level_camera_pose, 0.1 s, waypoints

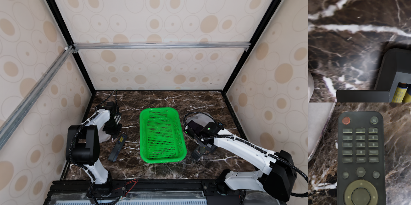R 305 728 341, 42 82 38, 65 1 -76, 73. L -243 815 424, 0 100 1, 99 0 -16, 27. Camera 881, 1 76 65, 100 -1 0
R576682335542582538565501424073 L439704356500600501599500484027

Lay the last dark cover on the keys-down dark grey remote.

R576682335543582538566501425073 L445700354502599511596502472021
